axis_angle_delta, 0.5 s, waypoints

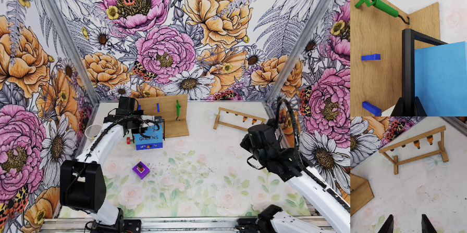R 274 -244 258, 78 -12 -61, -41 -84 -36, 31. L 417 193 196, 59 -38 -72, -79 -7 -61, 13. Camera -134 67 880, 65 -1 -76, -1 -100 0

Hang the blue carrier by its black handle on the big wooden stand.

right position: 0.0 0.0 0.0; rotation: -0.77 0.25 0.58 0.2; gripper: 3.2
left position: 1.8 -0.7 3.0; rotation: -0.28 -0.95 -0.14 7.0; gripper: 0.0
